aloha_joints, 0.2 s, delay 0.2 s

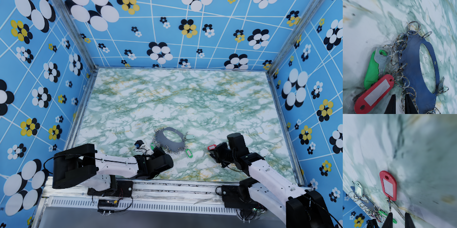R joints 22 55 14 -16 -21 86, 183 -167 24, 34 52 -78, -74 -36 -57, 14. L joints -71 81 24 -4 -42 -110, 185 91 30, 73 -14 -67, 47 -60 65, 11. Camera -115 12 918, 50 3 -87, 5 -100 -1
[-1.244, 1.406, 0.419, -0.068, -0.730, -1.917, 0.12, 0.391, 0.954, 0.244, -0.277, -0.364, 1.506, 0.15]

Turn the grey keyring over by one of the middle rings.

[-1.244, 1.410, 0.423, -0.054, -0.701, -1.910, 0.11, 0.399, 0.949, 0.243, -0.241, -0.336, 1.522, 0.13]
